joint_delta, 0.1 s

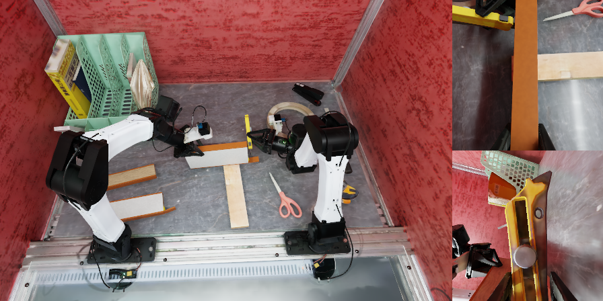R joints 5 127 38 80 -61 70, 382 -128 72, 41 91 -10, 18 -19 -97, 34. L joints -23 99 66 -35 39 58, 302 60 113, 1 -68 -73, -100 -2 0, 22. Camera -164 -1 848, 53 -3 -85, -4 -100 1

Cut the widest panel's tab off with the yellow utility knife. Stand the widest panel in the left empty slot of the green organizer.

R503518494510506502466 L500500500500500500478
